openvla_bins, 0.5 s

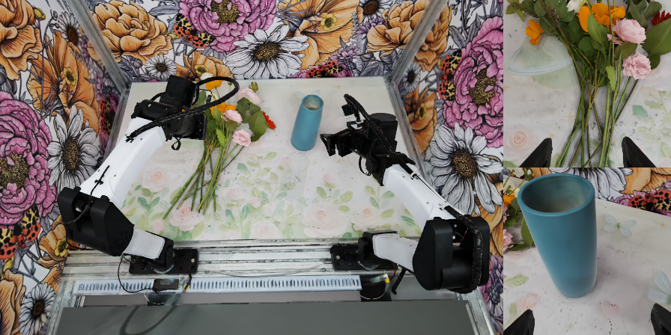R 263 -113 866, -37 -44 82, 90 -40 19, 95. L -171 -116 833, 8 -4 100, 99 9 -8, 57. Camera 888, -2 -48 -88

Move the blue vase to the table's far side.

126 128 127 129 127 125 255 155 131 120 101 130 137 125
